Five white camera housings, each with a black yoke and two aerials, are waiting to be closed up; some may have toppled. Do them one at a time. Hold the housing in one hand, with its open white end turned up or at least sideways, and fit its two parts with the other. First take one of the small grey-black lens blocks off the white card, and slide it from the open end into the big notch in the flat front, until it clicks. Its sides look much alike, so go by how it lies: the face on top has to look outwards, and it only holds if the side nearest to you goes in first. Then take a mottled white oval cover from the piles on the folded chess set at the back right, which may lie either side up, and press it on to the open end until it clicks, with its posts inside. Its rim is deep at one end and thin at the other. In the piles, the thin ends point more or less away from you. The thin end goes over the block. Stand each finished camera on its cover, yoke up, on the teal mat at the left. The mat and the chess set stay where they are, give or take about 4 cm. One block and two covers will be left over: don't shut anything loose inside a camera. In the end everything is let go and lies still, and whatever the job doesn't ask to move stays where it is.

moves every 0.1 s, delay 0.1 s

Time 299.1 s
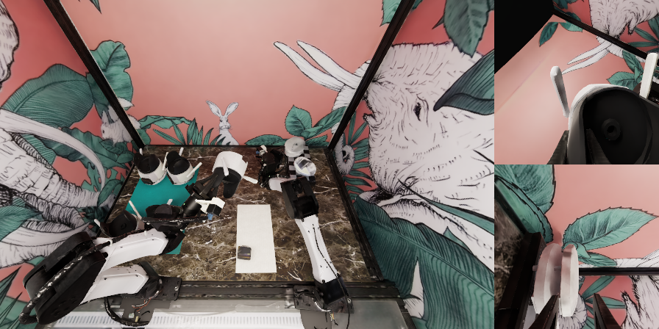C551 R553679421559502581501400501035 L482626339563464569554584494016

R500506503
R500506503
R500506502
R501506501
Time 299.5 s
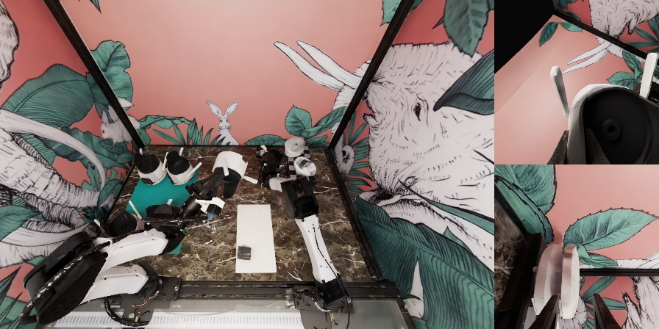C551 R553680422558502581502400501035 L482626339563464569554584494016

R501505501
R501503500
R501502500
hold
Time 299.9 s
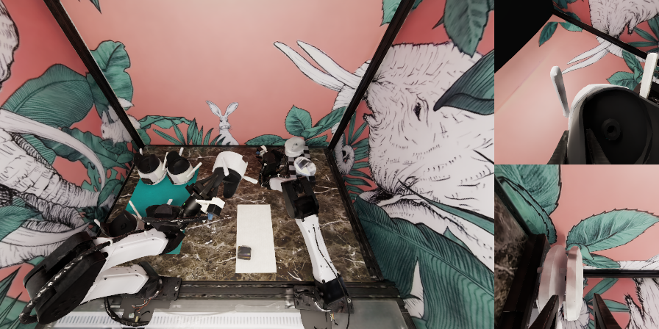C551 R554681422558503582502400502035 L482627339563464569554584494016

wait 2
R508500500500501500500
R515500501500503500500
R514500501
R516500500
R513500500500502500500
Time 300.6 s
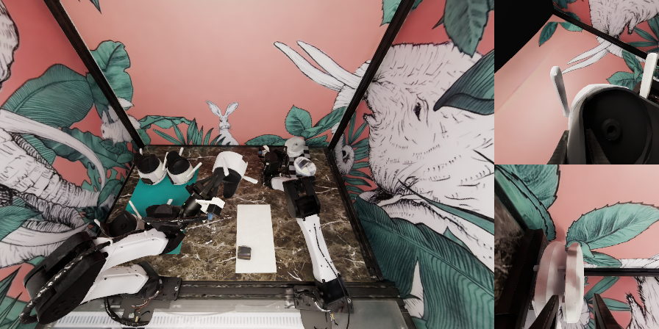C551 R557681423559503580502400503035 L482627339563464569554584494016

R511500500500502500500
R509500500
R508500500500502500500
R508500499
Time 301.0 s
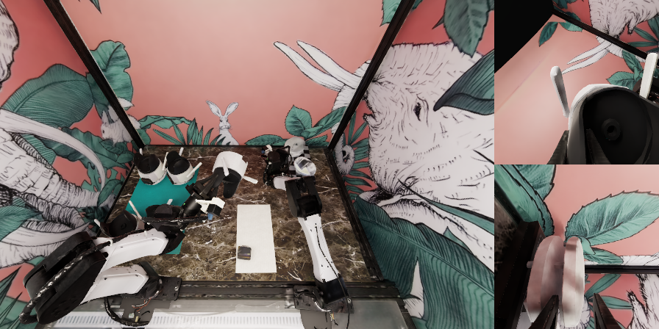C551 R561681423561503579502400502035 L482627339563464569554584494016

R508500499
R509500500500502500500
R508500499
R505500499
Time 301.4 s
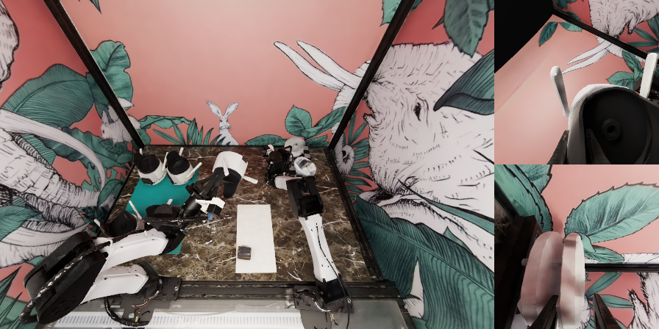C551 R564681423562503578502400502035 L482627339563464569554584494016

R502500499
hold
hold
R501491500505500501465
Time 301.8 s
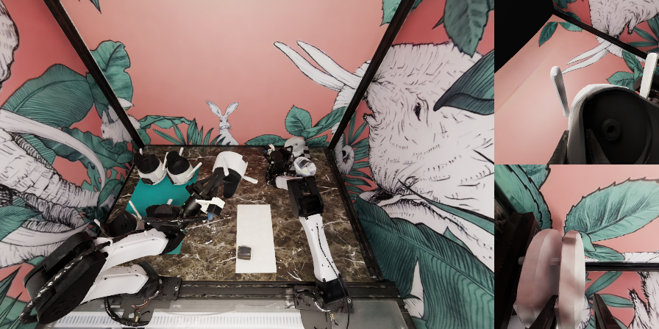C551 R565681423563503578502400502035 L482627339563464569554584494016

R503483502511500502465
R503482501511500502483
R502484501509500502483
R500471501507500502484
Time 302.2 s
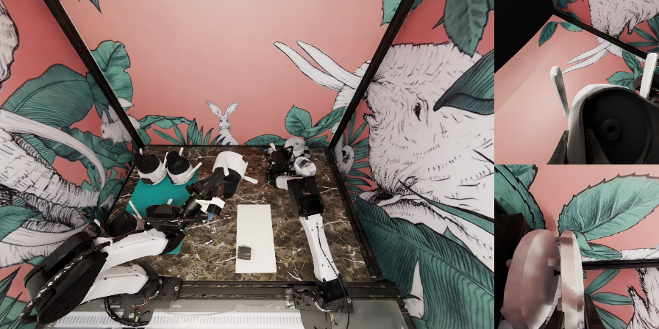C551 R565679423563500578504400497017 L482627339563464569554584494016

R499456501506500501490
R495436494504499503490
R491415487503498505490
R492419487505498505490
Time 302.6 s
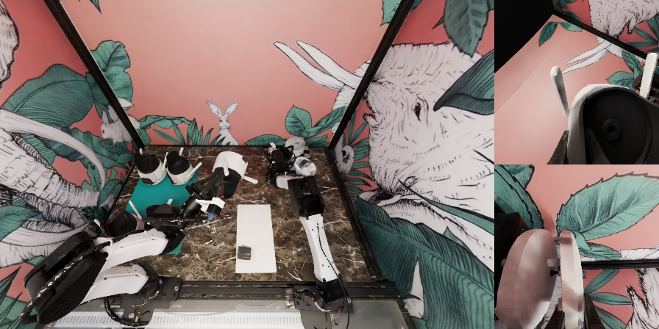C551 R566676423563502578504400499016 L482627339563464569554584494016

R489428478505496507490
R483453470501494508490
R478473462494493508490
R480476472496494507490
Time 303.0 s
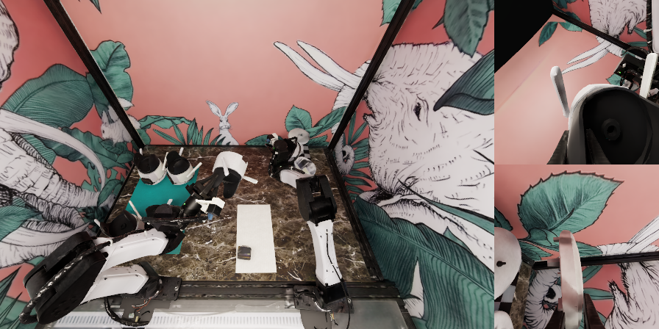C551 R564658416561504579510401497016 L482627339563464569554584494016

R481474469498493510490
R483476464498492512490
R483481456495490513490
R478480457494488516490
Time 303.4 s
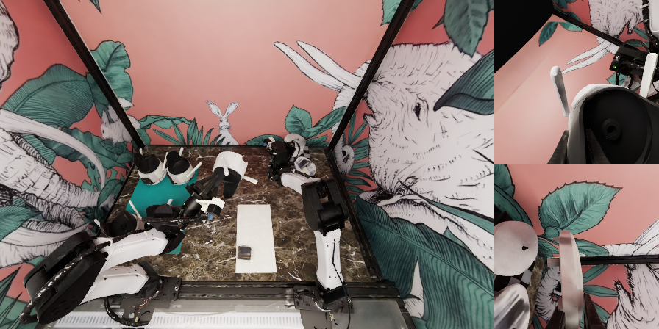C551 R559657407554515582518402506016 L482627339563464569554584494016

R475481458494485518490
R473484466492484520490
R472489473490482520490
R469488484490481521490
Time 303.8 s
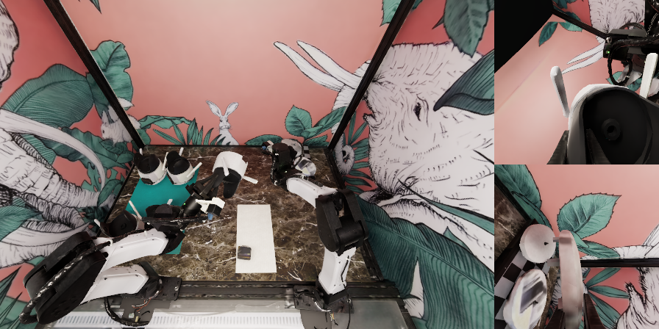C551 R553653396540530587532407517016 L482627339563464569554584494016

R467486490489480520490
R465476496491480521490
R463463500493479521490
R465456501494479521490
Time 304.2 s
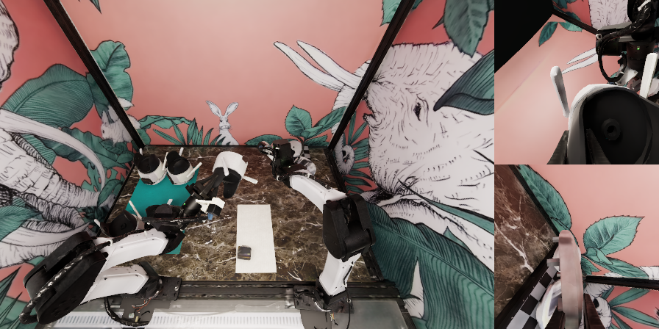C551 R543653394516547587544418536016 L482627339563464569554584494016

R466456501494479521490
R464460498493478520490
R462468496492477520490
R460476492491476519490
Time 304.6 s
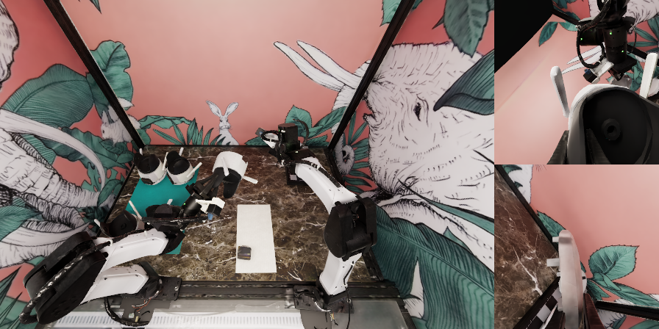C551 R535638397491550586552429547016 L482627339563464569554584494016

R460481489489476518490
R460481484489476518490
R459478481490476518490
R459479474489477519490
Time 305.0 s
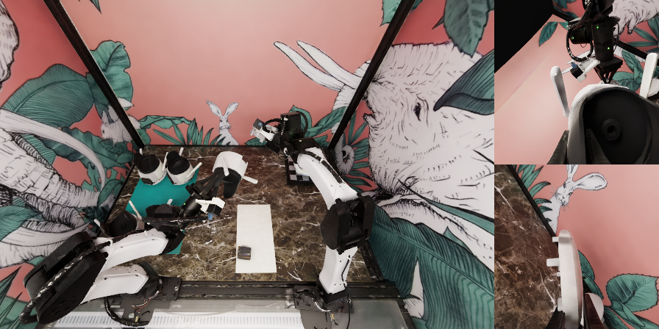C551 R524632396464553577552443564016 L482627339563464569554584494016

R459480470488477519490
R459485464486478519490
R460488461486479517490
R469491467488484513490
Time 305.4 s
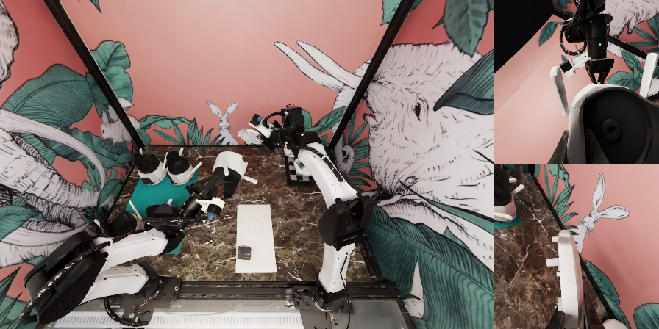C551 R514628390442553562547460579016 L482627339563464569554584494016

R472492468490487511490
R474491469492489509490
R477492470493490508490
R480493471493491507490
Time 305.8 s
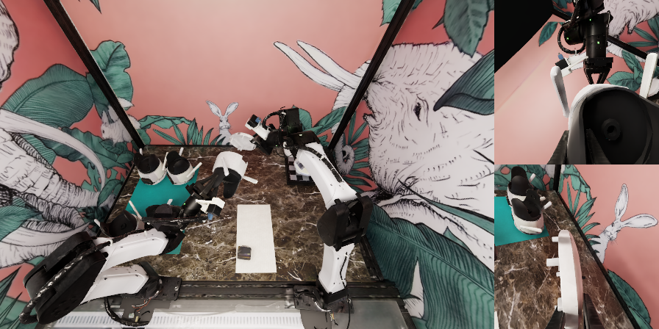C551 R508628383431552550542473587016 L482627339563464569554584494016

R487492476495493506490
R490489477498495504490
R492488477500496503490
R492485476501496503490
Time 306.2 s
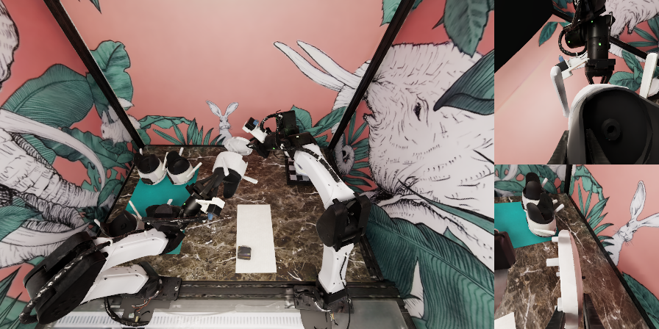C551 R504631380427554543540482590016 L482627339563464569554584494016

R493479477503496503490
R494476478505497504490
R494476478505497504490
R494478481505497503490
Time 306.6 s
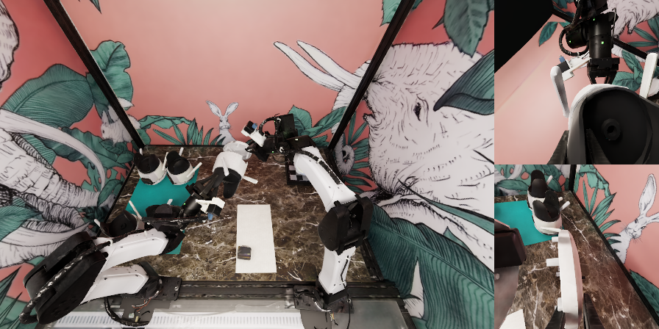C551 R504633376427555541539484591016 L482627339563464569554584494016

R494477486506497503490
R495478488506497503490
R496479489506498503490
R496478489506498503490
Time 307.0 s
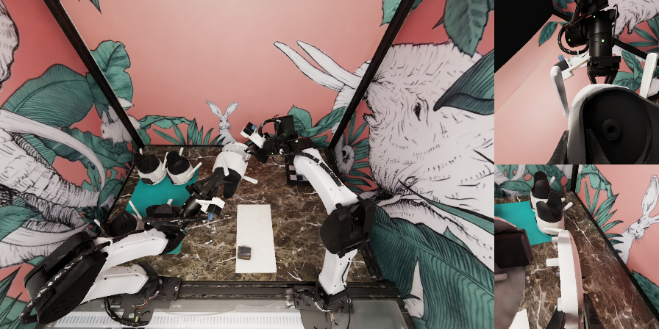C551 R503633375427555540539485591016 L482627339563464569554584494016

R496477489506498503490
R497478491506498502490
R498485494504498502490
R499496498
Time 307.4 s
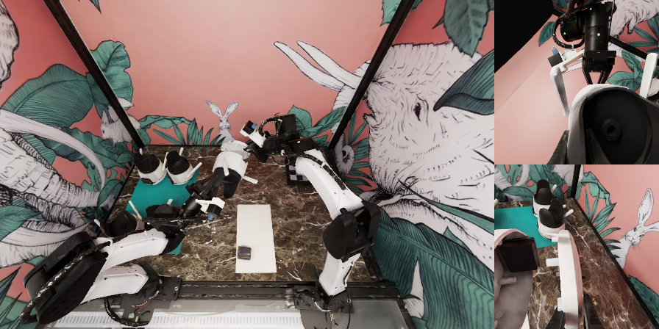C551 R502627372425551542538481590016 L482627339563464569554584494016

R499504500
R500507501
R500507501
R500506502
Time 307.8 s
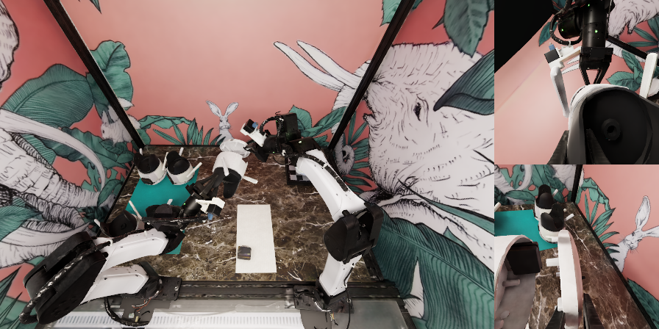C551 R502625371424550542537480591016 L482627339563464569554584494016

R500505502
R500505502
R500505502
R500505502
R500505502
R500504502
R500503501
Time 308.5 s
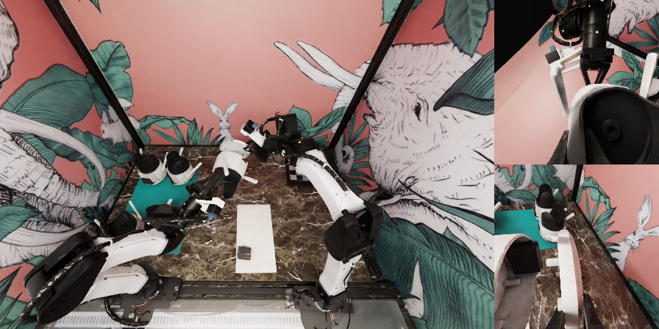C551 R502626371424550542537481591016 L482627339563464569554584494016

hold
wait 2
R499499497499499500490 L499500501
R498499495499498500490 L499500502499499499490
R497499493499497500490 L498500502499498499490
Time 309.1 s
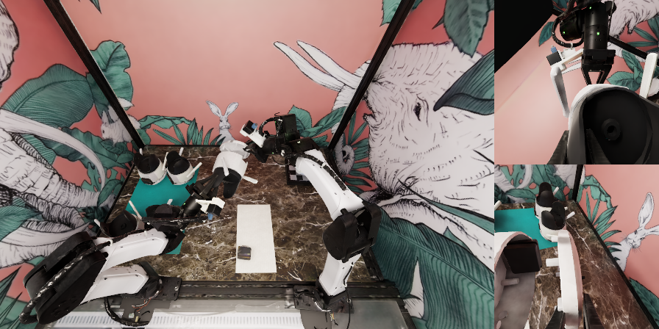C551 R502627372424551541537481591016 L482627339563464569554584494016

R496499493499496501490 L497500503498498499490
R495498492499495501490 L497501503498497499490
R495498491499495501490 L496500504498497498490
R493499491499496501490 L495499504499496498490
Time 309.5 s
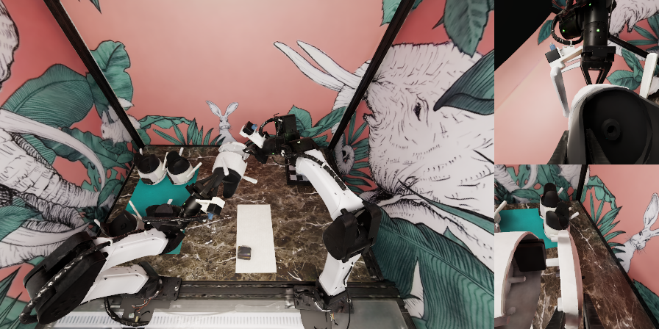C551 R501627370423551538534482592016 L482627340562465570554584494016

R492499491499496500490 L495499503499496498490
R492499492499497500490 L496499503499497498490
R495499494 L497499502
R497498497 L498499501
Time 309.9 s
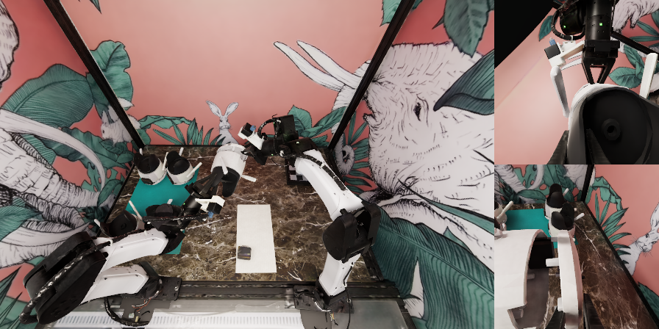C551 R499628368421551535531483594016 L481627341560465572554584495016

R498498498 L498499501
R498498498 L499499501
R498497498 L499499500
R498497498
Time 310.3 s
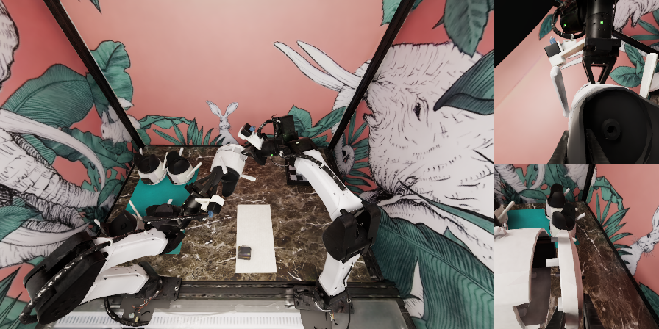C551 R499628368421551535531484594016 L481627341559465573555584495016

R498497499
R499497500
hold
hold
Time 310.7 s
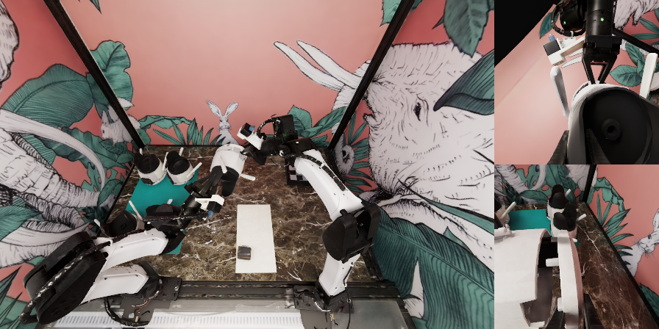C551 R499627367421551534530484594016 L480627341559465573555583495016

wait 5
R498499499 L499498500
R495499498 L498496500501500498490
R493500497 L497496500500499498490
R492500496 L497497500
R493500497501500499490 L496497502500497498490
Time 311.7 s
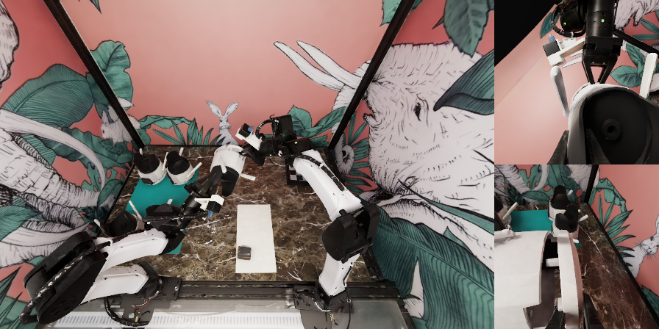C551 R497627367421551533529484594016 L480627341558465573556583495016

R492500498 L495498503499496498490
R488502487497497500490 L493499506499494499490
R484505477493493501490 L491501509498491499490
R481507468489490502490 L490502511498489500490
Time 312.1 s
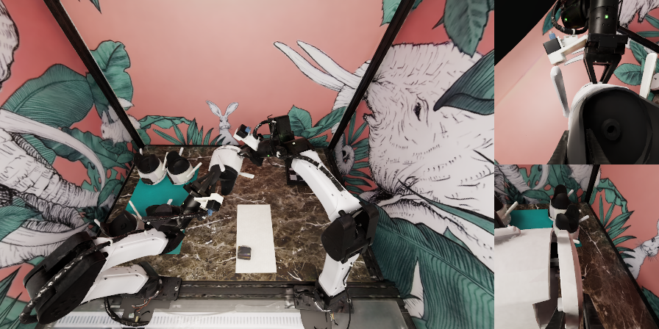C551 R496627366421551534529483594016 L479627342556464575557582496016

R478509459485487503490 L487502513497486500490
R479509460485488503490 L489503512497488500490
R476509455482486504490 L487503514497486500490
R474510449479485505490 L485503515496485499490
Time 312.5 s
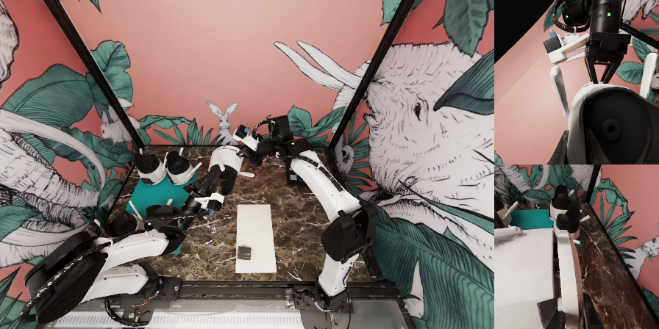C551 R495627366421551533528483594016 L479627342553464577559581497016

R475510449479485505490 L484503516496485499490
R475510449482484504490 L485503516496486499490
R475510450484482503490 L485504515495486499490
R476510450487481503490 L486504516496488500490
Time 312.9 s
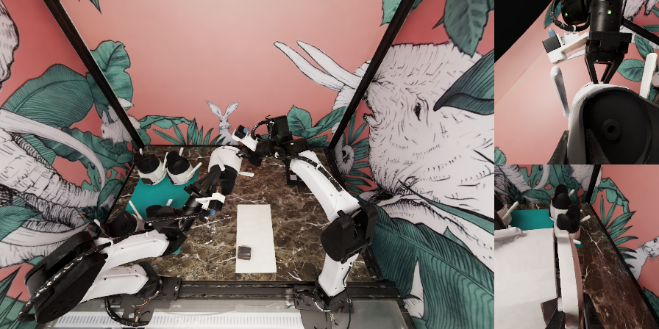C551 R494628366421552533528483594016 L479627342551465579559581498016

R478509451489480503490 L487505516497489502490
R480507451487480504490 L485504517498492502490
R482506450486481504490 L484503519498495502490
R483504448484481505490 L482501519499498501490
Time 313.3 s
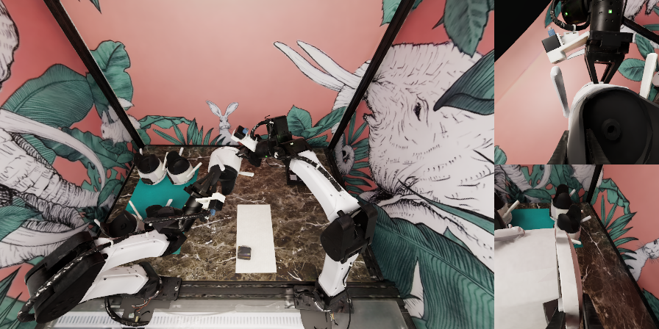C551 R494628366421552533527481594015 L479627342551464579559581498016

R484503446481482506490 L481500519499500500490
R484504445479482506490 L483501517499498500490
R484504444477483507490 L484500516499496501490
R483505444477483507490 L486501514500492502490
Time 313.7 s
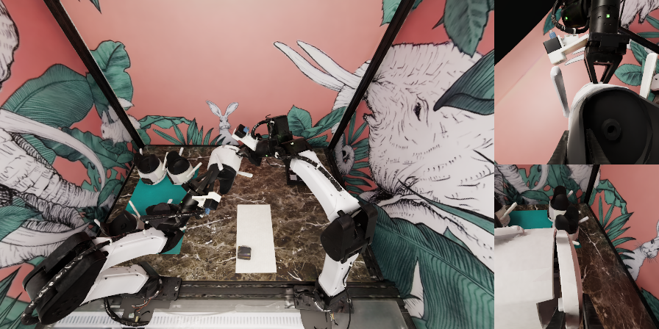C551 R495627366421551534529482594015 L477626343557464574558581495016

R482506444476483507490 L488502514501489504490
R480508445478483505490 L490503513498485502490
R478510446481482504490 L491504512496482500490
R478510447481482504490 L491504512496482500490
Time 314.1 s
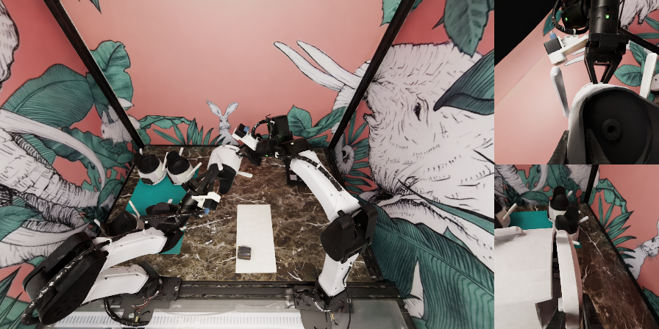C551 R495627366421551534530484594015 L478626343556464574558581496016

R477509448484481504490 L489504513496483500490
R477508449486481504490 L487504514496486500490
R478508450485481504490 L487504515496487500490
R478508450485482504490 L487504515497488501490
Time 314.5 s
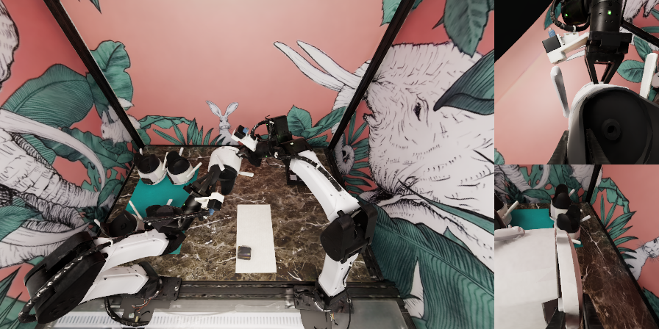C551 R494628366421552533528482594015 L478627342552464578559581497016

R479508450484482504490 L487504515497488501490
R479508450484482504490 L487504515497489501490
R479508450484482504490 L487504515497489501490
R479508450484482504490 L487504515497489501490
R479508450484482504490 L487504515497489501490
R479508450484482504490 L487504515497489501490
R485506462488487504514 L490502512498493501490
R490503474491491503510 L493501508499496502490
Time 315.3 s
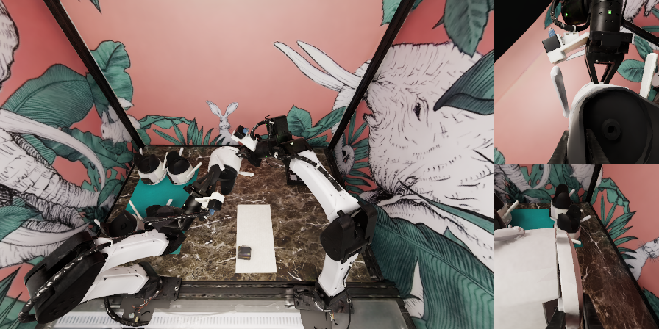C551 R494628366421552533528482594015 L478627342551465578559581498016

R496501486495495502508 L497500505501500502490
R502498499499501501500 L500499501502504502490
R513492493 L500499501501503502490
R525486488
